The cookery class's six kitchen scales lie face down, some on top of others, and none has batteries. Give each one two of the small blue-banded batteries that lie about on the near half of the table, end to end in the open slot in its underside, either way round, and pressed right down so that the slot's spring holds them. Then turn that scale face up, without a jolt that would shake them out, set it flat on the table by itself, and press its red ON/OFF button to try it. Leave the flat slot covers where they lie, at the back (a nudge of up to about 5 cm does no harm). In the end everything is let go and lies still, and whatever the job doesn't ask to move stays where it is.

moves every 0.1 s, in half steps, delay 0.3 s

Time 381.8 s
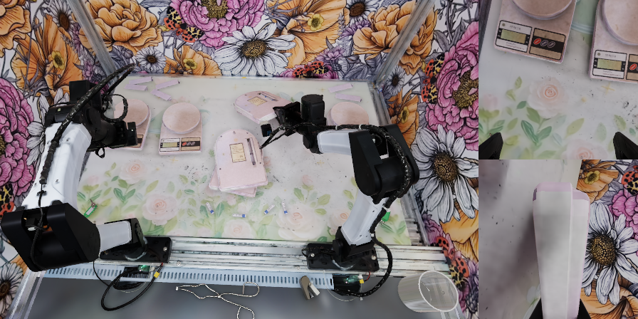C560 R531680406450542576481409537020 L412663362494591540599500515093

R450448543527484511490
R458444540508498530490
R470440530489508549490
R473432518462520576490
R475426517445530597490
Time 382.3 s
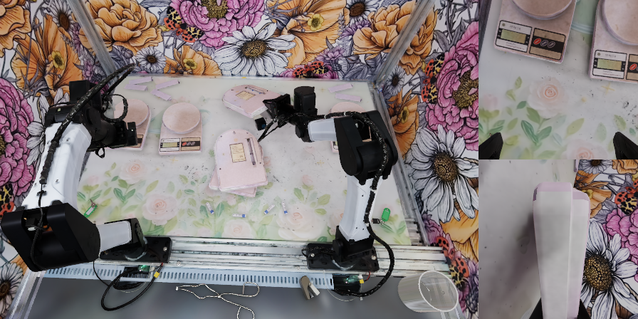C560 R524683416440537571480407532020 L412663362494591540599500515093

R475426517428536614490
R477430515419540625490
R477436511411542629490
R476444507405542632490
R478448507401542634490
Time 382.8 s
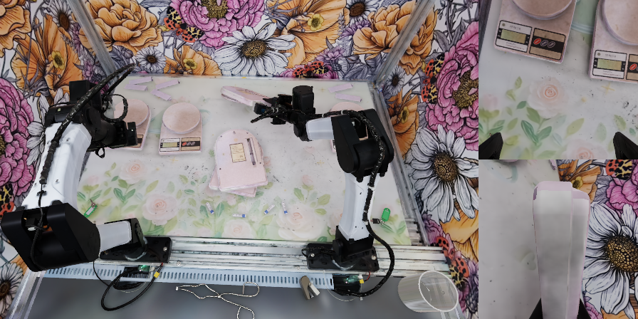C560 R523683418439536571527425561020 L412663362494591540599500515093

R478450505399542634490
R478452505399542634490
R476452503399540634490
R476452503401540632490
R476452503405538630490
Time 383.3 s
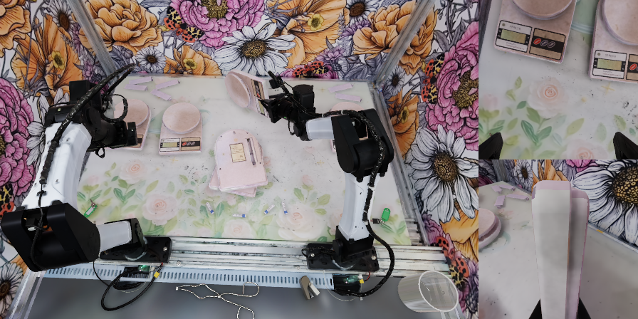C560 R523681418439534572578508563020 L412663362494591540599500515093

R478446507417536619490
R478444507426532608490
R478444509441526591490
R480444509454522579490
R480458509475514555490
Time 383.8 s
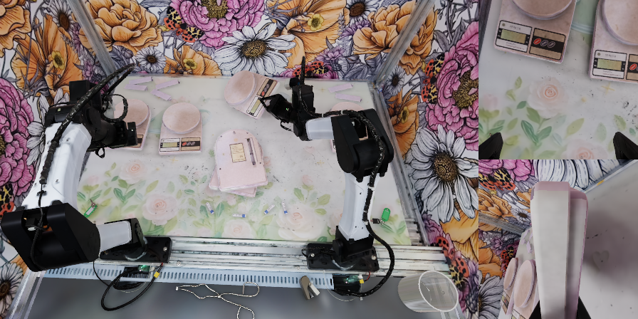C560 R523682418438535570555583507020 L412663362494591540599500515093

R480472509492506537490
R480486509505500522490
R480496509513498515490
R480482509517496511490
R480474509521496511490
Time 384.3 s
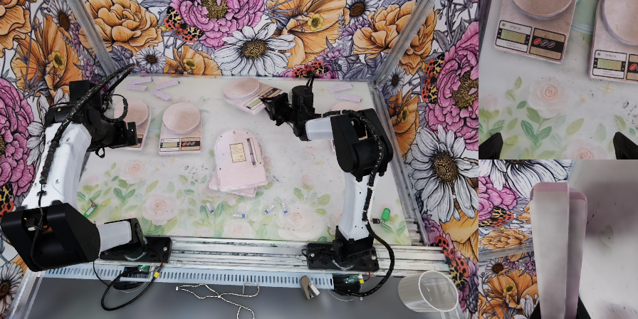C560 R522684418438535570522594472020 L412663362494591540599500515093

R480472509521496509490
R482478507519494509490
R482476507518494507490
R482480505516496507490
R484482505514496505490
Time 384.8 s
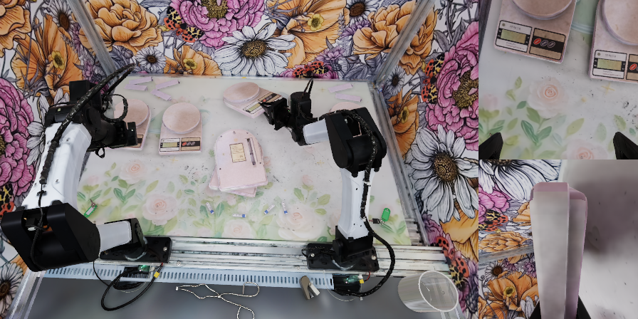C560 R522689418437534570519594472020 L412663362494591540599500515093

R484488503512496505490
R484490503512496505490
R484492503510496505490
R486490501510496505490
R486488501508496504490
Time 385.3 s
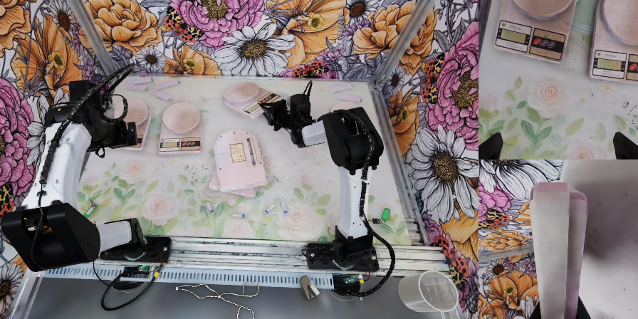C560 R522691418437531571519595474020 L412663362494591540599500515093

R486488501508496504490
R486486501506496504490
R486486501506496504490
R486486501506496504490
R486486501506496504490
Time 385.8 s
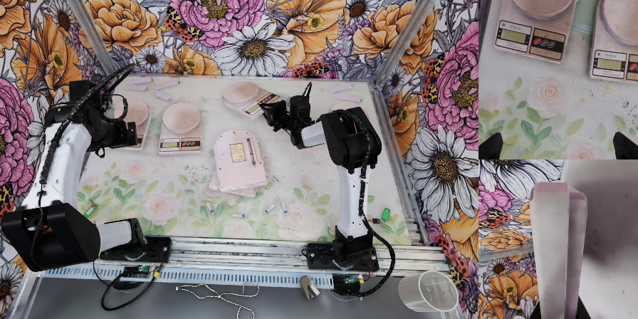C560 R522691419437530571518595476020 L412663362494591540599500515093

R488486501506496504490
R490486501506496504490
R492484500506498502490
R496484502
R500484504
R504484506
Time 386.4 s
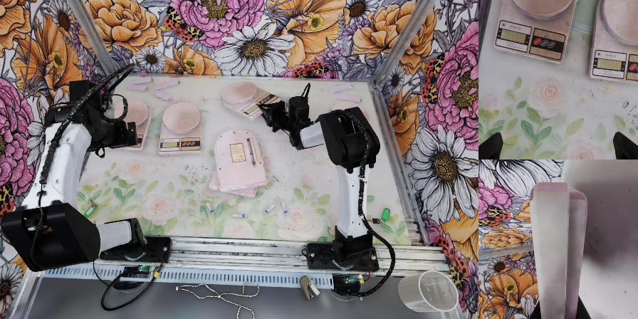C560 R520692418435529571518596477020 L412663362494591540599500515093

R506484508
R506484506
R506486506
R504488506
R502490504
R502492504
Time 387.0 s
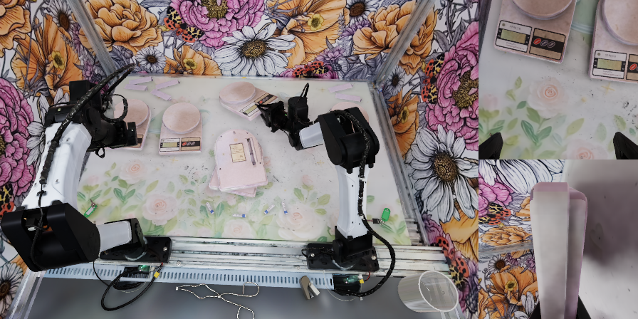C560 R519691418434528570517596477020 L412663362494591540599500515093

R502492504
R502492504
R502492502
R502492502
R500494502
R500494502
R500500502
R500508504504500502490
R500516502
R500526502
R500538498
R500552496494500498490
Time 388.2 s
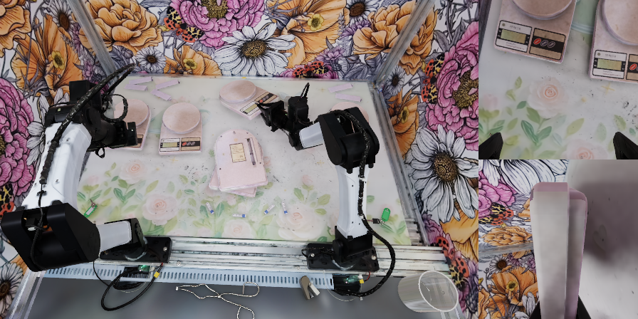C560 R519690418435527571517596480020 L412663362494591540599500515093

R502556496490500499490
R502554494490500499490
R502548496490500499490
R502544496490500499490
R500546496488500497490
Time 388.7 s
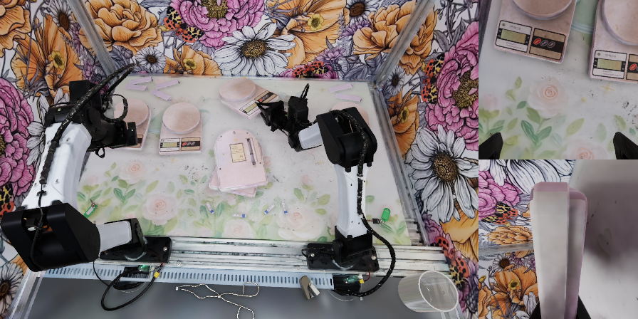C560 R519691419434524572516597482020 L412663362494591540599500515093

R498550498486500495490
R496552498484500493514
R496556500481500491506
R494556502479500489517
R494570500473500487509
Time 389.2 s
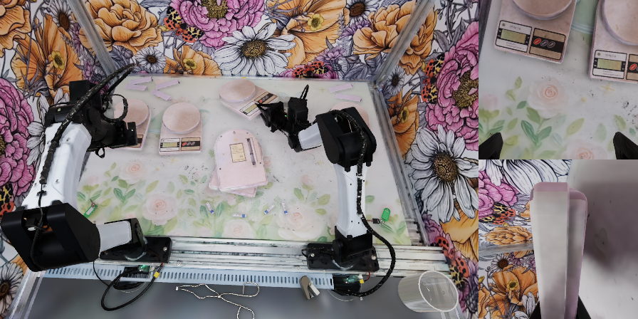C560 R519692419435525571516597482020 L412663362494591540599500515093

R492582496467500484522
R490588495465500484516
R488588493467500484524
R487588491469500486517
R491588488469500486509
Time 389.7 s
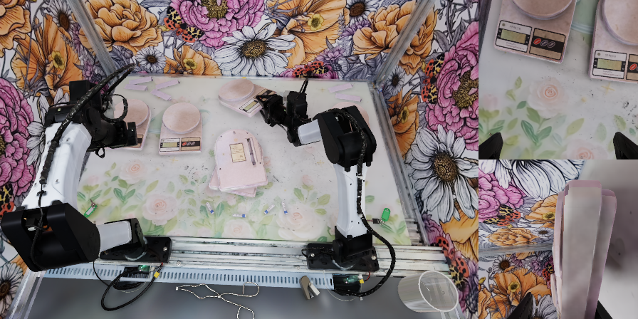C560 R518688423435524572518597484049 L412663362494591540599500515093

R495590484471500488515
R497592482471500490514
R499594480471500490516
R499594480471500490510
R499594480471500490505
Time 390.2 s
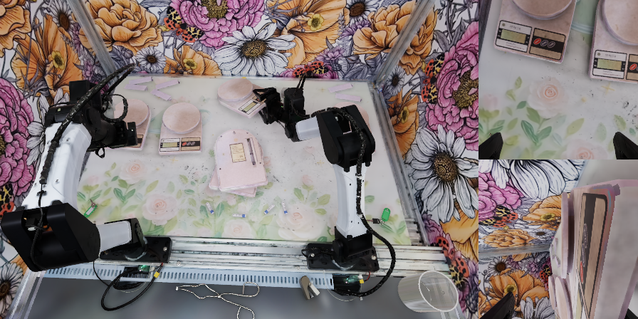C560 R517687425436527572521596483080 L412663362494591540599500515093

R499586482473500491500
R499564484478500493500
R501536488486500495500
R504514496492500498500
R506508498
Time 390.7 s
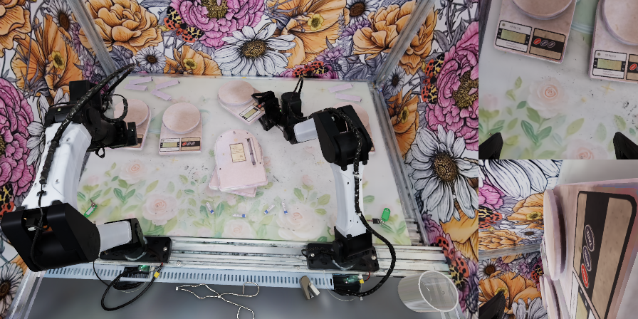C560 R516696423436534569523594475092 L412663362494591540599500515093

R506508498
R506506498
R504506496
R502506496
R502506496
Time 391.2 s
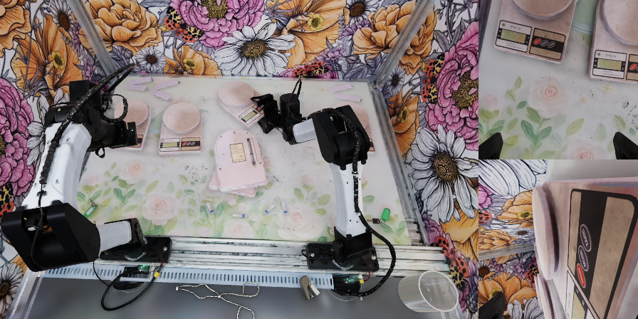C560 R516698423437537568524593472092 L412663362494591540599500515093

R502506496
R502506496
R502506496
R502506496
R502506496
R502506496
R502506496
R502506496
R502506496
R502506496
R502506496
R502506498
R502506498
R500506498
R504504494
R509504489
R515506483
R521508477
R523510475498500498500
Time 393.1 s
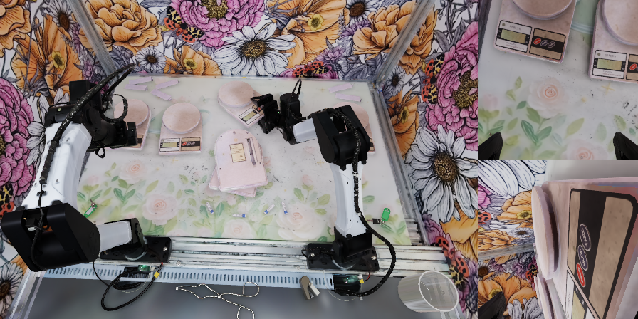C560 R516698422437537568525593472092 L412663362494591540599500515093

R523514475
R522520473492500494500
R522528469485500491500
R521512477485500485500
R517494483485500481500
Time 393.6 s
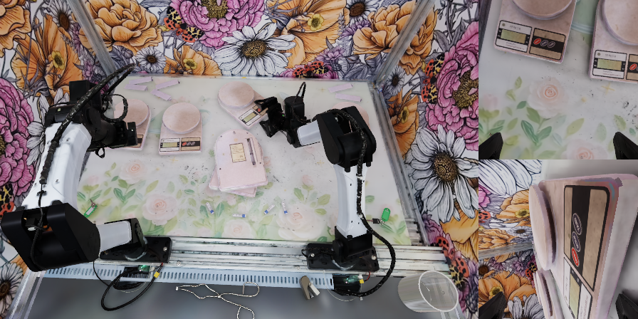C560 R519698418437538567524592470092 L412663362494591540599500515093

R511490489492492470487
R506486498502482462487
R503470510514476457480
R501454516521470455486
R499436522525468454480
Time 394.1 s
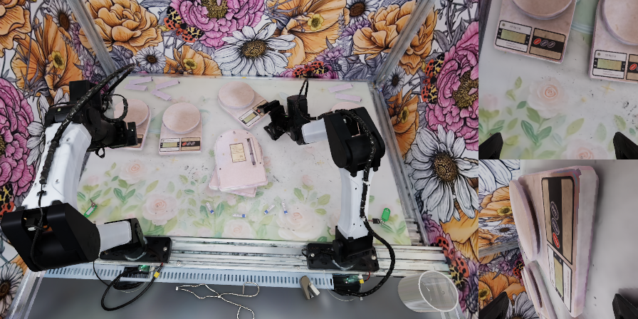C560 R522700413439552560534585460083 L412663362494591540599500515093

R496420530529466454486
R492414537531466454479
R492418539529466454486
R490432543527464452480
R485448547525464452486
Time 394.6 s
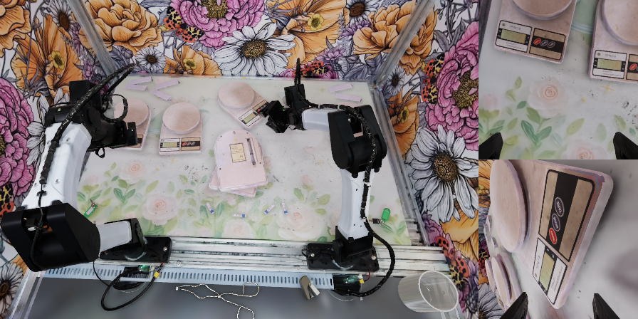C560 R523698413445567549561573469050 L412663362494591540599500515093

R483480549523462451479
R485516545517464449486
R486540539513464447480
R488540539513466449486
R490524533514474463500
